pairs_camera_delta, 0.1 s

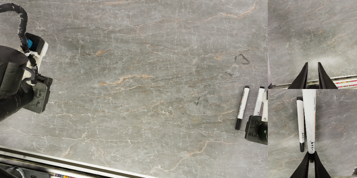R 347 111 697, 6 1 100, 97 22 -6, 13. L -212 -20 557, 13 -30 95, 94 34 -2, 24. Camera 748, 1 -13 -99

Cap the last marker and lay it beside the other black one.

R: position x=-6 y=+1 z=+1 rotation rx=+0.0 ry=-1.7 rz=-0.9 grip=-13 | L: position x=+9 y=-17 z=-13 rotation rx=+4.6 ry=+2.5 rz=+0.2 grip=-1
